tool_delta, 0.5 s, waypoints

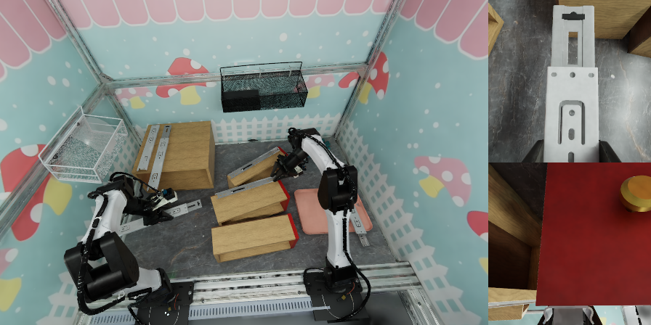R 114 723 505, -62 75 -21, 31 -1 -95, 23. L -313 721 340, 54 82 20, 36 -1 -93, 41. Camera 863, -2 77 63, 100 3 0

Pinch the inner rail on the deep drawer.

R500500499500502498477 L501490498501500503459
